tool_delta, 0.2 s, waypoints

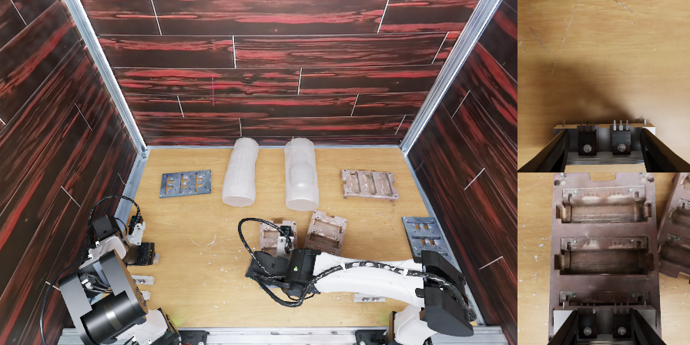R 60 775 286, -4 86 50, 100 5 0, 44. L -382 866 357, -1 94 33, 100 -1 4, 62. Camera 890, 0 78 63, 100 1 0

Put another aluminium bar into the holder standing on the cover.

R504499494501500500456 L500500500500500500501
